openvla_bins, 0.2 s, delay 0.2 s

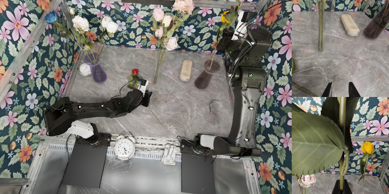R 320 -261 618, -4 -82 57, 100 2 9, 4. L 17 -25 896, 57 -41 72, 82 36 -44, 24. Camera 946, 1 -46 -89

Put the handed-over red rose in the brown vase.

145 116 132 127 134 139 0 130 133 131 110 118 115 65
